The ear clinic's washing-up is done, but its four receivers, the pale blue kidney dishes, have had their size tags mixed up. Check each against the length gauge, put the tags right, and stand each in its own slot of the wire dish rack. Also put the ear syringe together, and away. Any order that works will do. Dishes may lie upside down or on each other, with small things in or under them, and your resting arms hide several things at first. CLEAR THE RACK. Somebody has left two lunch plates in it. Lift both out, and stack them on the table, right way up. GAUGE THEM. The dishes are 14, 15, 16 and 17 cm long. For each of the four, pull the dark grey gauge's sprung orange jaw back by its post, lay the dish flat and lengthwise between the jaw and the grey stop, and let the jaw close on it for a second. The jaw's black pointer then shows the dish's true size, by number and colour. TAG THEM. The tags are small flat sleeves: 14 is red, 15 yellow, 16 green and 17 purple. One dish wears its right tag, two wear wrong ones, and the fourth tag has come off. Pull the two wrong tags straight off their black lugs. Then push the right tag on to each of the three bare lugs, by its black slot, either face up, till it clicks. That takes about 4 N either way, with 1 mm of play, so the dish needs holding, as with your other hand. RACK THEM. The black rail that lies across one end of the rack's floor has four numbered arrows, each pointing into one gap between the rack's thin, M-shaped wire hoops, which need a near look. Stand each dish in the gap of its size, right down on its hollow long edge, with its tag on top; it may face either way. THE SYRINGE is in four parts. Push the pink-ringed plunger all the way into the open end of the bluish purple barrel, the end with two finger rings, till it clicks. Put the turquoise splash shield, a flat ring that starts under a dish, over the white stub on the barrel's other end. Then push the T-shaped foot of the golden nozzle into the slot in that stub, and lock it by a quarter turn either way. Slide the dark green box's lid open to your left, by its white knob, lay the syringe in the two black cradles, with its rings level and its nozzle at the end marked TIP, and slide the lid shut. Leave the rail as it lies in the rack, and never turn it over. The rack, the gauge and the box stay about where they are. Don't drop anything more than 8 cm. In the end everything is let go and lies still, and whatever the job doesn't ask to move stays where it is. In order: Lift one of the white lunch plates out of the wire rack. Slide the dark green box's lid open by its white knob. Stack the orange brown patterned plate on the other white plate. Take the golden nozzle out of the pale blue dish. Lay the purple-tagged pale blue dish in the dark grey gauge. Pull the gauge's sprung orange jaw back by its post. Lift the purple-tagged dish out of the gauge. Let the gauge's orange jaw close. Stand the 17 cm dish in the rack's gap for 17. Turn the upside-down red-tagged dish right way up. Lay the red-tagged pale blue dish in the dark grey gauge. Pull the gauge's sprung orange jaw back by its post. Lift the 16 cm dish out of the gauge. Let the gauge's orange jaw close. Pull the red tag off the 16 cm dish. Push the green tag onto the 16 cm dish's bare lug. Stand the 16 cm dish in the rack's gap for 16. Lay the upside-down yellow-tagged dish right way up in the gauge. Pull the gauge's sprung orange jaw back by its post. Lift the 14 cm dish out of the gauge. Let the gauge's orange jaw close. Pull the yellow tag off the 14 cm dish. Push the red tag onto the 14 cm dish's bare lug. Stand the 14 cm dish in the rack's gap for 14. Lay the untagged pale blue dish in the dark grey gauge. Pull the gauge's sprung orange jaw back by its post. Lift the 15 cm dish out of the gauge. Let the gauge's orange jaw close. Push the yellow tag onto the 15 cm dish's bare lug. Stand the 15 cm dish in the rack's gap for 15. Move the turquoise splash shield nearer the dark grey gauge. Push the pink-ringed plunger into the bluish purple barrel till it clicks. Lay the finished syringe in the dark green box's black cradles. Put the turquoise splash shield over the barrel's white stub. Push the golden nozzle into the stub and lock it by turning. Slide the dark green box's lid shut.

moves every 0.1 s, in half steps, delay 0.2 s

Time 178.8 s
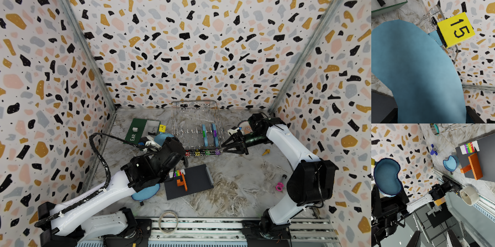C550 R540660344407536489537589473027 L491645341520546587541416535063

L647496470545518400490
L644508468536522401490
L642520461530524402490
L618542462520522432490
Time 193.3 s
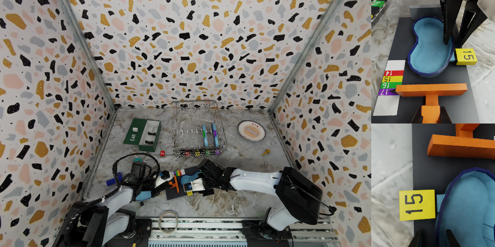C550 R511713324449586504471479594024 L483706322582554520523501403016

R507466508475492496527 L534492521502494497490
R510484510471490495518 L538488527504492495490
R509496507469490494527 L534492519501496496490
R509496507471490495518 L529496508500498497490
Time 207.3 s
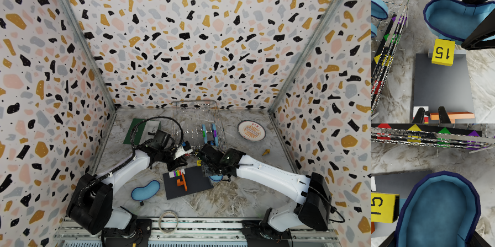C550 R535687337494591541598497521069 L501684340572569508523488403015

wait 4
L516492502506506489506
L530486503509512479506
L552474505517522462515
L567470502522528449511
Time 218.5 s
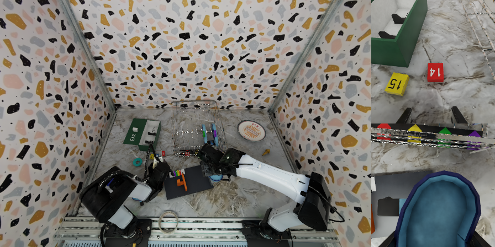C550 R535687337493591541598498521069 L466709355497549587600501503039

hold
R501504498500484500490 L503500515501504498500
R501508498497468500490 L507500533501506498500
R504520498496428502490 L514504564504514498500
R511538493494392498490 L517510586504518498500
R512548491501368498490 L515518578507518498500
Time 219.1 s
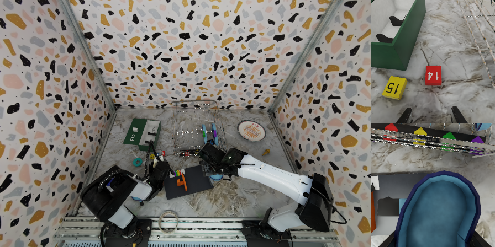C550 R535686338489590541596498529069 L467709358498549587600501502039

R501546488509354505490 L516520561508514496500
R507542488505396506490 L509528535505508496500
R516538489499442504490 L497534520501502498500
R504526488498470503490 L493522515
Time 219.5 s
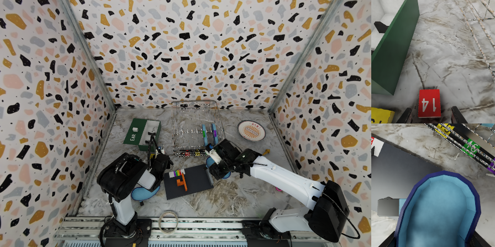C550 R540692340472591529569498572069 L468713368501549587600501498039

R500520487495484504490 L494508511
R494516488495488504490 L498498509
R496516489495492504490 L499500507
R496516489495496504490 L498502506
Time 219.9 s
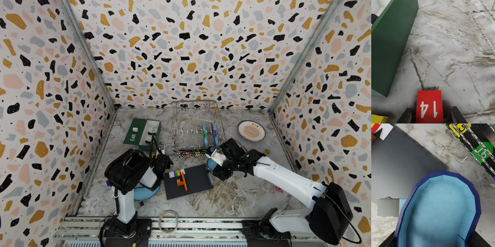C550 R541694340467591525556497583069 L467717370501550587600501498039

R499516489495496504490 L498502506
R499514489493498502490 L498502503
R499508494
R497502498 L500502500500500500476
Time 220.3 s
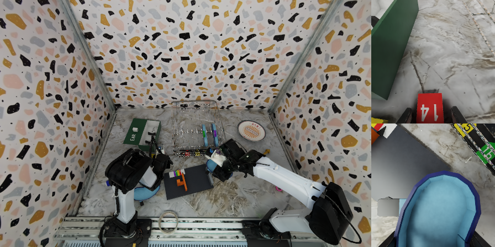C550 R541695339466591523554499584069 L467717370501549587600501498039

R498502499 L500504500500500500476
R500504500 L498504499499500502487
L498504499499500502491
L498504496497500500491
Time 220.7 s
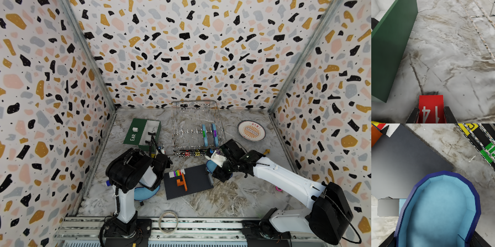C550 R541695339465591522554500584069 L467716371502548588600500498024

L498504496497500500491
L496494495496500502490
L496482492493500502490
L503460467489502504490
L511440443486506505490
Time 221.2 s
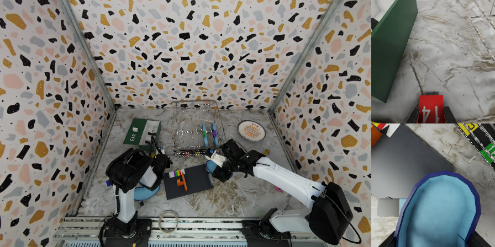C550 R541696339465591522554500584069 L467716371502548587600501497024

L530440402489512504490
L542464361485516506490
L550492341484518508490
L546496346487518507490
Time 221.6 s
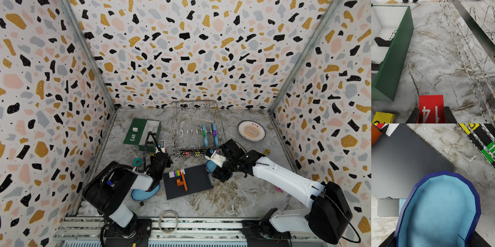C550 R541696339465591522554501584069 L472703364508547588600499491024

L551492360491518505490
L555490371495520504490
L563490377496522502490
L572482384498524499490
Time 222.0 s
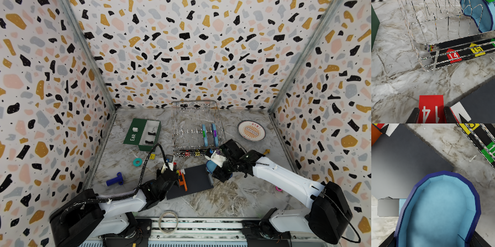C550 R541696339465591522554501584069 L487696340527548583596496471024

L603472403500532490490
L631462419502542481490
L628468465505538481490
L624464497506536479490
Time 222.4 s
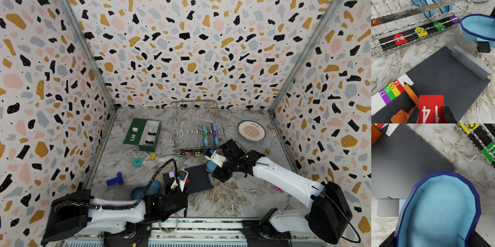C550 R541696339465591522554501584069 L504695319546550574586494450024

L588468523505520484490
L556474536505506491490
L529478525503502492490
L516482512
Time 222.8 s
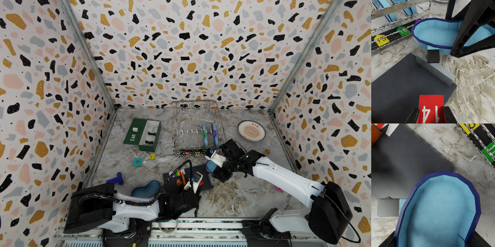C550 R541696339465591522554501584069 L518695319557548567579492439024

L510482503
L510482500
L509482502
L509482502
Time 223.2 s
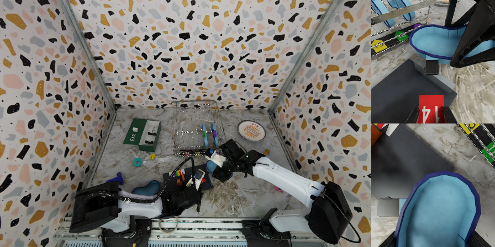C550 R541696339465591522554501584069 L520695321557548566578492438024

L507482501
L506486502
L503490500
L503492500
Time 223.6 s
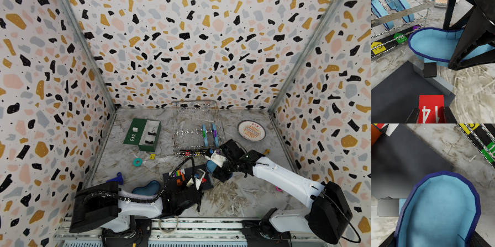C550 R541696339465591522554501584069 L521694321558547566578491438024

L500494500
L500494500
hold
hold
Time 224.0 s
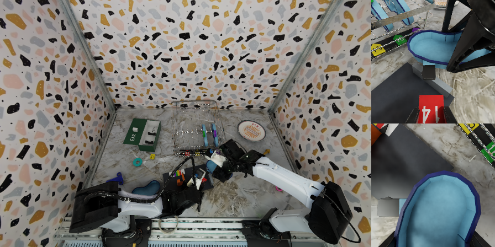C550 R541696339465591522554500584069 L521693321559546566578491438024

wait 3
R497500490
R495498484
R490498477
R487494477
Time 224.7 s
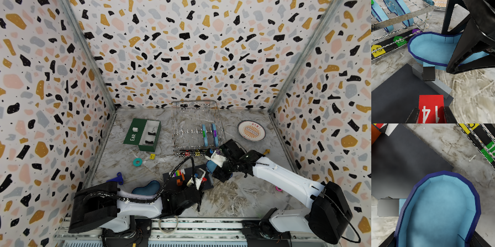C550 R541696339465591522554500584069 L521692321559546567578490438024

R488492480
R493490489
R498490493
R496488495
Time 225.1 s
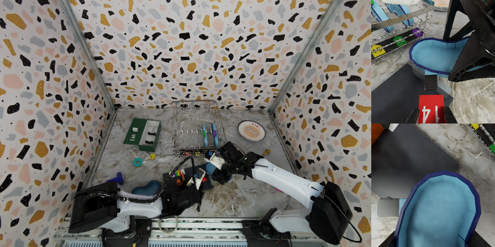C550 R540697336466592521554501584069 L521692321559546567578490438024

R496488495
R496488495
R496490495
R498496496
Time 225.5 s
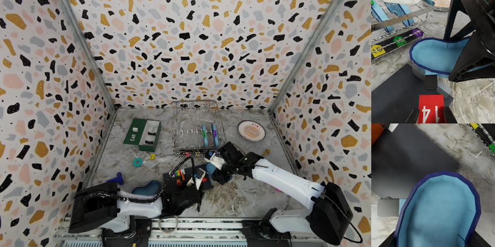C550 R540697336466592522555500584069 L521692321559546567578490438024

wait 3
R496500495
R495500491
R493500487
R493500487500504500490
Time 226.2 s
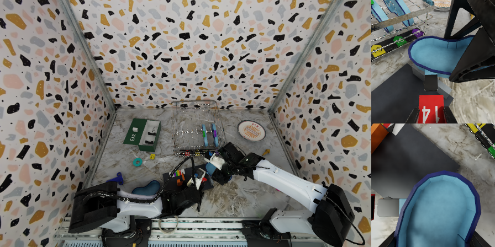C550 R539696335465591522554500584069 L521692321559546567578490438024

R493500487500502500490
R491500485
R495500491
R498500496
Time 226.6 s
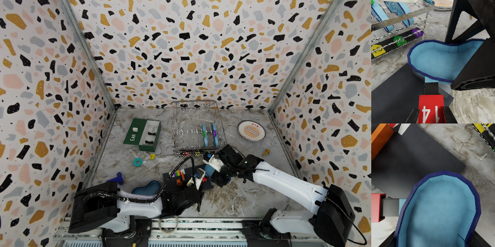C550 R538696333465591522554500584069 L521692321559546567578490438024

hold
hold
L507492508504502495490
L516486515506504492490
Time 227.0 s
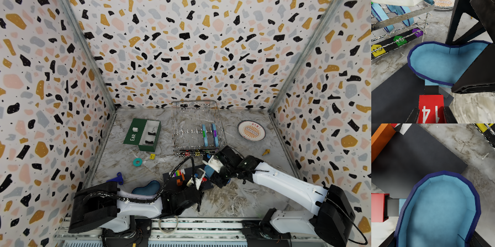C550 R537696333466591523555500584069 L521692321559546566578490438024

L523474526511508486490
R498502496 L534464534516510479490
R496504492496496502490 L539458538517510475490
R493504487493494502490 L541450539521510470490
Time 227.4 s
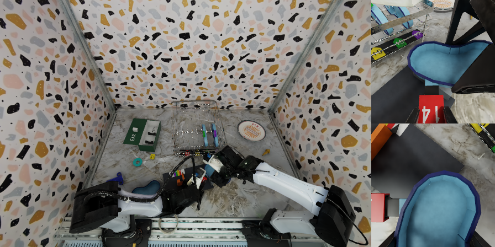C550 R538695334467591525557498582069 L522692323560545566577492436024

R493504487493494502490 L532458537515508474490
R489504481492492504490 L525464540514504475490
R484504478491490505490 L521462532511502476490
R481504472488488509490 L518460526510500477490
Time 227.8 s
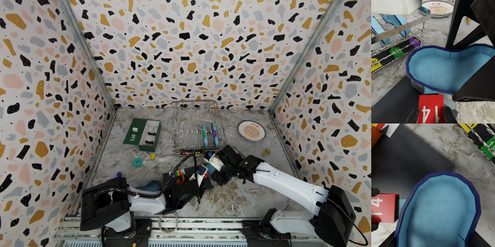C550 R540695336469591529559494581069 L525693327563541565574493433024

R476504469487486510490 L506470515505494484490
R476504469487484510490 L499478507500492490490
R476504469487484510490 L485494493494486498490
R475502470487486510490 L472508481488480509490
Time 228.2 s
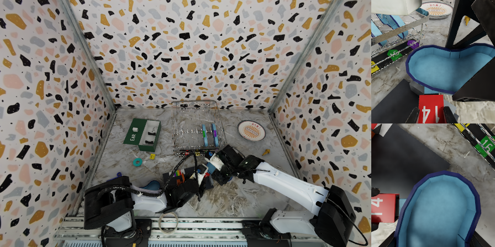C550 R541695337471591530560493580069 L525693328565540565573493432024

R478500476489488507490 L478502480489482507490
R485498486494492505490 L488496483490488503490
R492498497 L494496495494490501490
R496496502 L498496503497490498490
